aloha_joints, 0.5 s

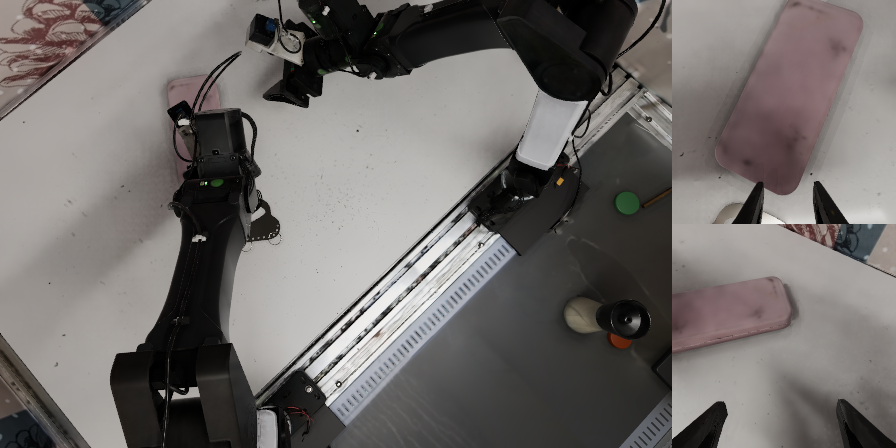R joints 17 106 54 13 -20 -15, 432 -106 73, 59 55 -59, 68 -73 -1, 82. L joints -37 107 69 -23 -17 -24, 377 72 67, 54 -4 -84, -15 -99 -5, 36. Camera 86 73 770, 11 -11 -99, -69 -73 0
[-0.652, 1.865, 1.200, -0.395, -0.298, -0.421, 0.39, 0.302, 1.846, 0.948, 0.220, -0.347, -0.270, 0.89]

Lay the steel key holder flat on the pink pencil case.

[-0.723, 1.996, 1.496, -0.948, -0.445, -1.295, 0.39, 0.296, 1.846, 0.955, 0.204, -0.355, -0.274, 0.89]
